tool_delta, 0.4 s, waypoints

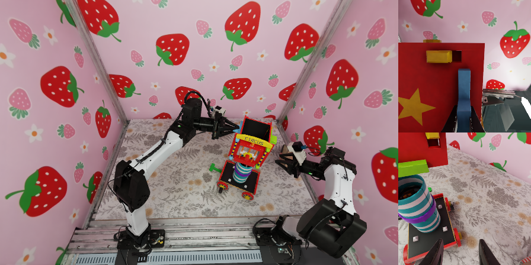R 381 628 403, -65 43 63, 69 -1 72, 41. L 150 466 442, 99 4 -12, 5 -100 3, 12. Camera 863, 1 74 67, 100 -1 0

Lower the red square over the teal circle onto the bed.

R500500500500500500501 L493494506495496504488
